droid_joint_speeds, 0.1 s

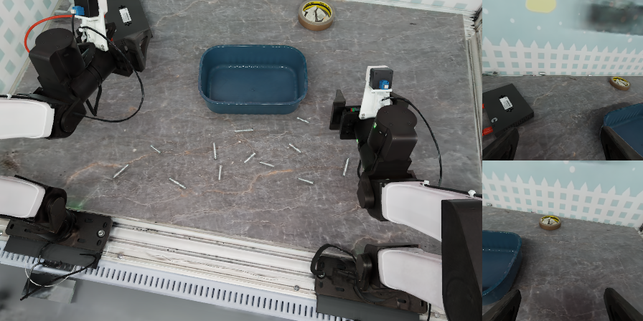R joints 12 73 10 47 4 -3, 337 -243 132, 96 13 -26, 16 -98 8, 82. L joints -9 75 20 45 4 -6, 376 237 176, 96 -21 -18, -19 -97 12, 81. Camera -112 -89 728, 41 8 -91, 18 -98 -1

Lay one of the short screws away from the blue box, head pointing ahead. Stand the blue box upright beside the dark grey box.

[1.43, 0.53, 1.10, -2.21, 0.98, 2.02, 0.29, -0.45, 0.95, 1.82, -2.22, -0.03, -0.81, 0.30]
